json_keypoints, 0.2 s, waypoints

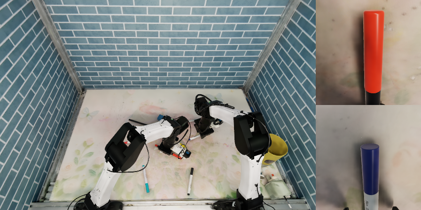R 373 -194 19, 1 1 -100, -94 -35 -1, 39. L 274 -4 18, 0 0 -100, -86 51 0, 10. Camera -117 61 880, 63 -2 -77, -1 -100 1
{"right": {"points": [372.5, -195.0, 138.5, 400.9, -184.0, 18.8, 345.8, -204.8, 18.3]}, "left": {"points": [274.9, -3.8, 137.6, 261.7, 3.8, 17.7, 287.2, -11.5, 17.6]}}

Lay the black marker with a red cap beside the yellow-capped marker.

{"right": {"points": [368.6, -193.5, 132.6, 396.7, -181.2, 12.9, 341.6, -202.7, 12.4]}, "left": {"points": [272.8, -3.1, 132.5, 263.6, 1.8, 12.5, 282.5, -9.4, 12.6]}}
